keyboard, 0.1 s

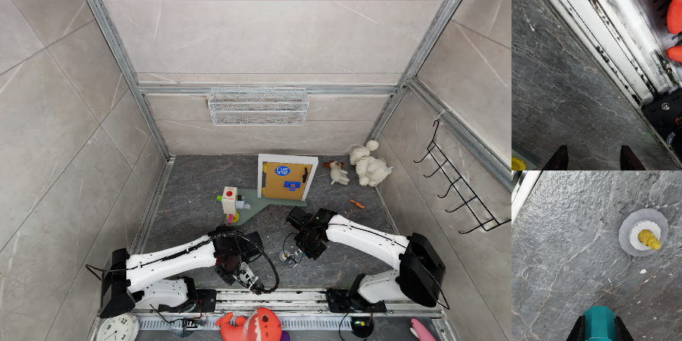R 198 814 275, 1 100 0, -65 1 76, 23. L -69 768 192, 1 100 0, -63 0 -77, 40. Camera 901, 0 77 64, 100 0 0

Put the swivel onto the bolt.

R> a10 r2 q4 x23
